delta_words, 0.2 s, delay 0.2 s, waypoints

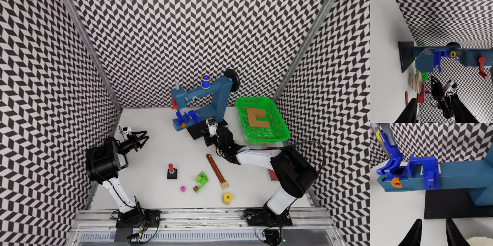R 106 728 528, -43 37 82, 89 3 46, 35. L -230 730 503, 79 0 61, 0 -100 -1, 45. Camera 884, -1 78 63, 100 2 0

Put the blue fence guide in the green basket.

R left 14 up 26 away 22 tipaway 5 tipleft 2 close 1 L right 0 cw 1 open 1
